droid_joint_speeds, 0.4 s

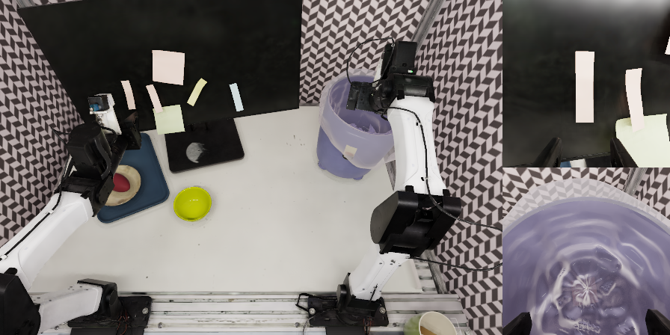R joints -7 103 112 -58 4 4, 464 -373 297, 64 -16 -75, -23 -97 1, 92. L joints -9 69 46 15 -7 -6, 414 263 288, 99 -3 -16, -1 -100 9, 41. Camera -114 -46 861, 55 -1 -84, 0 -100 1

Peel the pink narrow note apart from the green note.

[0.00, 0.00, 0.00, 0.00, 0.00, 0.00, 0.00, 0.01, 0.22, 0.16, 0.02, -0.01, 0.01, 0.55]
